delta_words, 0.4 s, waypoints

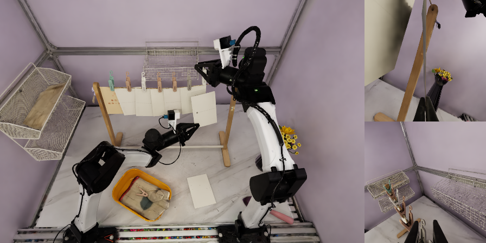R 63 382 561, -84 5 54, 54 22 81, 18. L 62 619 484, 90 -28 33, 22 -37 -90, 0. Camera 888, 0 77 63, 100 -1 0

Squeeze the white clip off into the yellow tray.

R right 17 down 6 near 100 tipaway 4 ccw 1 tipright 8 close 4 L right 1 down 35 near 90 tipnear 12 ccw 3 tipleft 2
